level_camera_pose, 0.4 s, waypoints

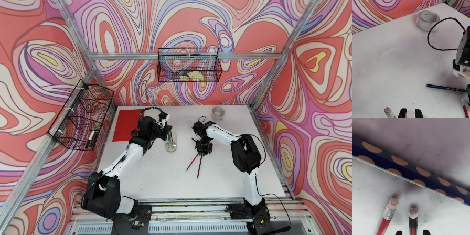R 160 881 397, -4 98 -20, 96 -2 -28, 17. L -41 691 478, 64 44 64, 75 -15 -65, 6. Camera 904, -1 78 62, 100 1 0
R540720349496598480596498472017 L490673369564544564575485435006

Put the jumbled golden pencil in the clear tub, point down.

R540722349496598480596498472017 L490680368563541566576488436000
